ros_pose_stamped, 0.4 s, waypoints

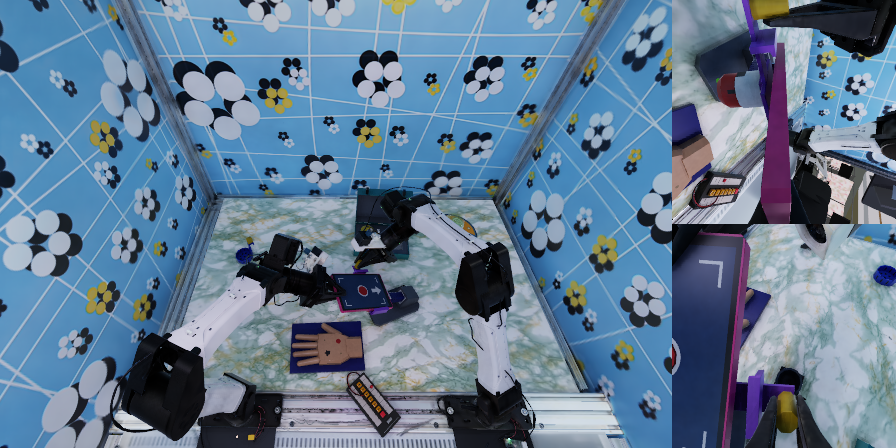R 344 1 150, -31 72 -62, 91 42 4, 13. L 229 60 190, 0 -89 -46, 8 -46 88, 9. Camera -119 67 883, 64 0 -77, 1 -100 0
right_pose: {position: {x: 0.3443, y: 0.0012, z: 0.1503}, orientation: {x: -0.479, y: -0.764, z: -0.248, w: 0.355}}
right_gripper: {position: 0.0134}
left_pose: {position: {x: 0.2289, y: 0.0600, z: 0.1898}, orientation: {x: 0.855, y: 0.034, z: -0.021, w: 0.517}}
left_gripper: {position: 0.0089}

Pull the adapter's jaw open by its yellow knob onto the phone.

right_pose: {position: {x: 0.3444, y: 0.0012, z: 0.1502}, orientation: {x: -0.479, y: -0.764, z: -0.248, w: 0.355}}
right_gripper: {position: 0.0000}
left_pose: {position: {x: 0.2283, y: 0.0589, z: 0.1820}, orientation: {x: 0.842, y: 0.097, z: -0.044, w: 0.529}}
left_gripper: {position: 0.0000}
